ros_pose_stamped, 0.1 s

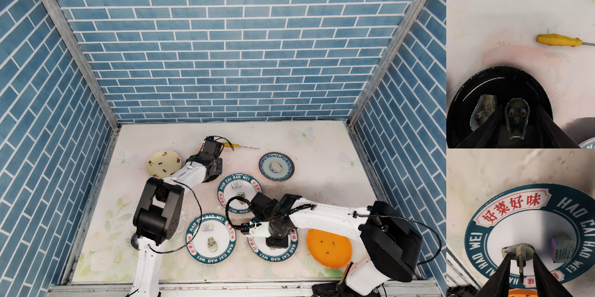R 184 -115 27, 0 -1 -100, 98 -19 0, 33. L 514 79 30, 59 -8 -81, -14 -99 0, 50. Camera -78 74 899, 61 -5 -79, -10 -99 -1
right_pose: {position: {x: 0.1842, y: -0.1149, z: 0.0273}, orientation: {x: 0.772, y: 0.636, z: -0.003, w: 0.003}}
right_gripper: {position: 0.0326}
left_pose: {position: {x: 0.5138, y: 0.0791, z: 0.0298}, orientation: {x: 0.948, y: -0.068, z: 0.311, w: 0.022}}
left_gripper: {position: 0.0495}

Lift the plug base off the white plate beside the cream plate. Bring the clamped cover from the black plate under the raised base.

right_gripper: {position: 0.0318}
left_pose: {position: {x: 0.5137, y: 0.0793, z: 0.0237}, orientation: {x: 0.947, y: -0.067, z: 0.313, w: 0.022}}
